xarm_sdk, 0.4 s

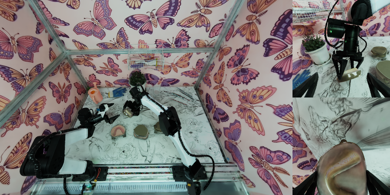R 394 99 81, -5 60 -80, -27 -78 -57, 89. L 351 172 182, 54 -84 -7, -83 -52 -21, 95. Camera -49 -48 798, 64 0 -77, -1 -100 -1
right.set_servo_cartesian([394.1, 98.6, 81.1, -144.7, 11.7, -11.2])
right.set_gripper_position(793)
left.set_servo_cartesian([350.8, 171.6, 182.5, -108.0, -77.6, -129.5])
left.set_gripper_position(845)

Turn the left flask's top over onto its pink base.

right.set_servo_cartesian([381.3, 83.8, 132.1, -135.0, 28.5, -15.4])
right.set_gripper_position(532)
left.set_servo_cartesian([349.9, 147.6, 145.9, -102.8, -67.5, -137.9])
left.set_gripper_position(850)
